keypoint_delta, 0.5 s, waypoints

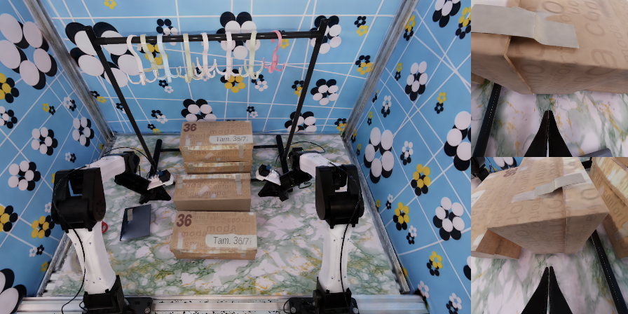R 94 812 490, -79 60 -11, -2 17 99, 0. L -265 821 479, 72 69 -7, 4 -13 -99, 0. Camera 879, -1 77 64, 100 1 0

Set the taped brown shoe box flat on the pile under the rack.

R498500499498496502498495502 L500497500510488498510488498
